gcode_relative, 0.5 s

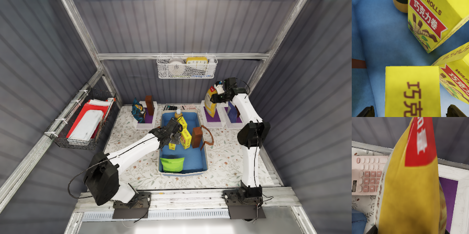R 601 -243 202, 61 23 -76, 24 -97 -10, 49. L 323 81 142, 53 -14 -83, -25 -97 0, 67. Camera -50 61 797, 63 -1 -77, -2 -100 -1

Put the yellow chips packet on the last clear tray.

T1 G91 G1 X1.7 Y0.3 Z-5.9 A0.0 B0.2 C-0.3 S42.3
T2 G91 G1 X2.0 Y0.3 Z-6.3 A0.2 B0.6 C0.4 S67.4
